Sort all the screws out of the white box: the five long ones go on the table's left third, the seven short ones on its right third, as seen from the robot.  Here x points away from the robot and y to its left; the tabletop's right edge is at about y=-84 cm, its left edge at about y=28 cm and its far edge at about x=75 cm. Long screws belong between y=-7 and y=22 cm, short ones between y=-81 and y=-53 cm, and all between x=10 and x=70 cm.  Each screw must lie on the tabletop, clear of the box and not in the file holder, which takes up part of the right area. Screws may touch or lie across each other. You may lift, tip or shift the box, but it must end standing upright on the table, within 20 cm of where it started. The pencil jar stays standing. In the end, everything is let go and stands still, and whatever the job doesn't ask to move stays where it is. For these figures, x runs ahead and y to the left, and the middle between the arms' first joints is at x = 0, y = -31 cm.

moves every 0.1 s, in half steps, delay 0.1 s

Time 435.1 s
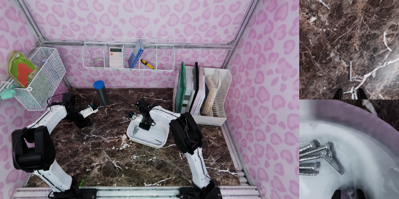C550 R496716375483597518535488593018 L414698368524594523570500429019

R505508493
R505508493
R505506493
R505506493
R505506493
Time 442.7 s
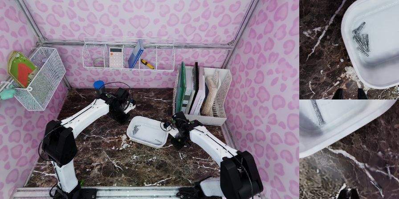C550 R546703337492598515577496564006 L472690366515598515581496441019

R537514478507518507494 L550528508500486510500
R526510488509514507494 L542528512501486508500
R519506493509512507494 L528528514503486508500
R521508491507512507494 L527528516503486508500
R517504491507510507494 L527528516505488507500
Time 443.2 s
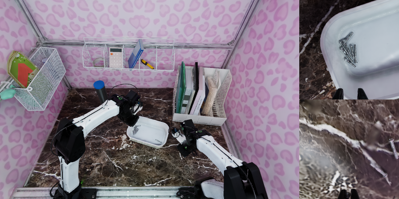C550 R553709331493598516583497556006 L480693365513598514584497445019

R514500496507508507494 L527524518505490507500
R508498497509506507494 L521520519507492507500
R506496499509504505494 L518518522507492505500
R506496499507502505494 L515520520505492505500
R506496501507502505494 L515520520505492505500
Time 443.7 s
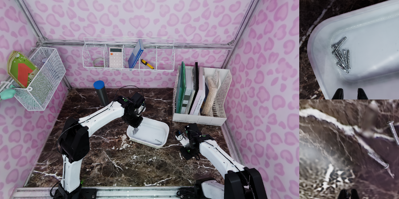C550 R556711329493598517585497552006 L484695365512598515585498447019

R506498499507502505494 L517522518505494507500
R502496500507500505494 L513518516505494507500
R498492502507500505494 L509516517505496505500
R497488507507498505494 L503514518505496505500
R495488507507498503494 L501514516505496505500
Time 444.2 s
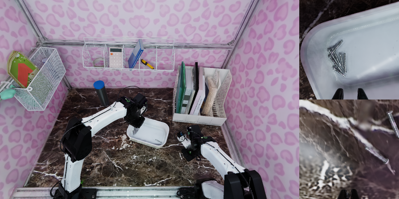C550 R557712328492598517586498550006 L486696365511598515585498448019

R495488507507498503494 L501514518505496505500
R495488507507498503494 L501514516505496505500
R495490505507498503494 L502512514505496505500
R496492503 L502506510
R498496502 L503500506
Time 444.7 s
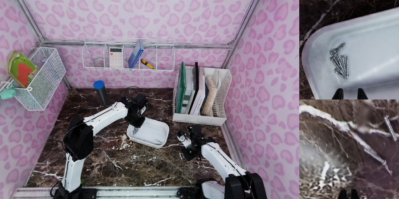C550 R557711329491598520586497551006 L486698367509598517586501450019

L503498504
hold
hold
hold
hold
R500506500 L500528502492502503490
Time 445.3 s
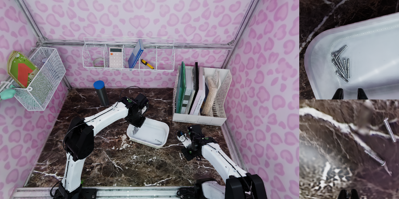C550 R557711329491598520586498551006 L486698368509598518587502450017

R500512500 L501554506485504508490
R500518500 L498572502485504508495
R500520498 L493572495489504506500
R500516498 L492554489492504501500
R500510500 L495534493
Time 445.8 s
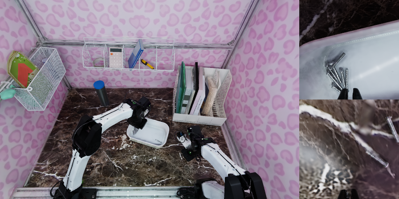C550 R557713329491598520586498551006 L487708368504599513586503450009

R500510502 L495532497
R500512500 L495536495
R500514498 L493540491494504501500
R500512498 L492540489494504501500
R500510500 L492530489494504501500
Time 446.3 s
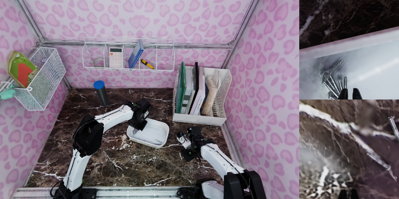C550 R557714329491597520586497551006 L487713369505599514586503450009

R500510500 L492526489496504501500
R500512498 L493528491496504499500
R502514498 L490532489494504501500
R500512498 L490528489494504501500
R500510498 L492522489494504501500
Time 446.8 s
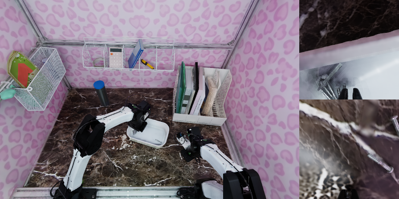C550 R557716329491597520586497551006 L487715369506599514586502450009

R500506498 L490518489494504501500
R500506498 L490516487494504501500
R500506498 L490518487492504501500
R500506498 L490516485492504501500
R502504498 L492512489494504501500
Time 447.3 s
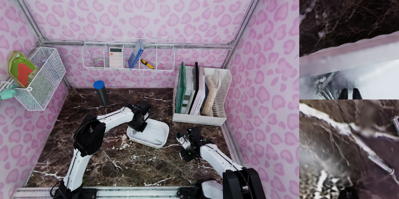C550 R557716329491597520586498551006 L487716369506599514586503449009

L491510491
L493510491
L492510489
L493510491
L493510491
